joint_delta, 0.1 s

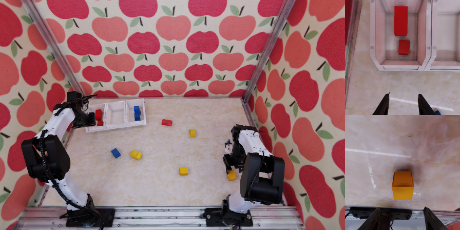R joints -12 88 57 -74 4 -17, 182 -355 69, -28 -3 -96, 11 -99 0, 58. L joints 12 104 88 -50 0 2, 430 390 133, 39 8 -92, 16 -99 -1, 41. Camera -132 -66 873, 64 1 -77, 0 -100 -1

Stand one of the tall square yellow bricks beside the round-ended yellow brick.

R501507474539500501499 L500503502499502503499
